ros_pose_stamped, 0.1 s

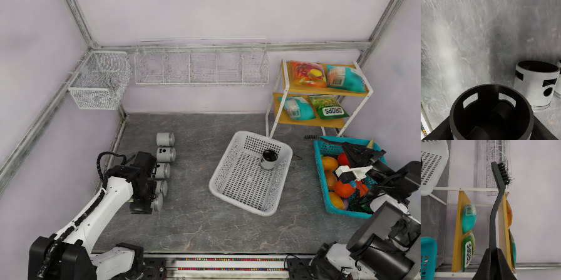R 319 -398 277, 83 55 2, -2 -1 100, 8. L 201 282 103, 14 7 -99, 99 -4 14, 65. Camera -120 39 852, 63 2 -78, 1 -100 -2
right_pose: {position: {x: 0.3191, y: -0.3984, z: 0.2769}, orientation: {x: 0.330, y: 0.616, z: 0.629, w: 0.340}}
right_gripper: {position: 0.0082}
left_pose: {position: {x: 0.2011, y: 0.2822, z: 0.1029}, orientation: {x: 0.716, y: 0.693, z: 0.075, w: 0.025}}
left_gripper: {position: 0.0651}

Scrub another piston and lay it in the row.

right_gripper: {position: 0.0000}
left_pose: {position: {x: 0.1704, y: 0.2892, z: 0.0882}, orientation: {x: 0.710, y: 0.702, z: 0.031, w: -0.033}}
left_gripper: {position: 0.0503}
